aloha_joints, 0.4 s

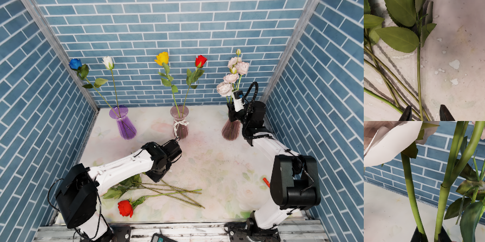R joints -2 98 64 21 -20 -13, 523 -272 251, 93 30 -22, 33 -93 14, 14. L joints -48 100 73 -60 -11 -98, 240 90 91, 16 11 -98, 76 -64 6, 30. Camera -60 -25 846, 63 0 -78, -2 -100 -2
[-0.830, 1.751, 1.267, -1.053, -0.190, -1.717, 0.32, -0.040, 1.709, 1.119, 0.362, -0.346, -0.224, 0.15]

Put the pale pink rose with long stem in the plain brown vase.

[-0.840, 1.785, 1.302, -1.115, -0.181, -1.756, 0.32, -0.053, 1.741, 1.113, 0.425, -0.364, -0.185, 0.00]
